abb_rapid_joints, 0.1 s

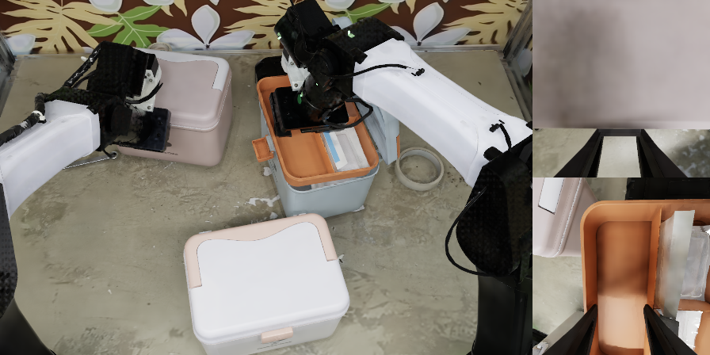R joints 31 114 108 -62 -2 20, 392 -48 169, 28 21 -94, 23 -96 -15, 60. L joints -15 99 71 -28 -2 -5, 426 194 124, 53 -10 -84, -19 -98 0, 42. Camera -98 16 789, 54 -2 -84, -3 -100 0
T_ROB_R: MoveAbsJ [31.4,114.4,107.6,-62.1,-1.9,20.2], vmax, fine, tool0;
T_ROB_R: g_MoveTo 60.4;
T_ROB_L: MoveAbsJ [-15.3,99.3,71.4,-28.3,-2.2,-4.9], vmax, fine, tool0;
T_ROB_L: g_MoveTo 42.4;

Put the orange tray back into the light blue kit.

T_ROB_R: MoveAbsJ [31.1,112.5,103.6,-56.8,-2.6,19.6], vmax, fine, tool0;
T_ROB_R: g_MoveTo 96.1;
T_ROB_L: MoveAbsJ [-15.6,99.8,71.9,-29.5,-1.8,-4.2], vmax, fine, tool0;
T_ROB_L: g_MoveTo 31.7;
